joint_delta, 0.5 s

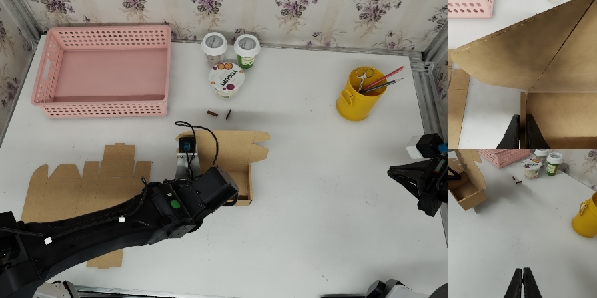R joints -43 79 57 -70 -54 -91, 249 -340 179, 53 63 -57, 76 -65 -1, 0. L joints -57 92 54 -27 -33 -50, 270 65 88, 65 2 -76, 2 -100 0, 5. Camera -24 -2 842, 44 0 -90, -1 -100 0

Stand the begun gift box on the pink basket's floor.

L502504503489517504495
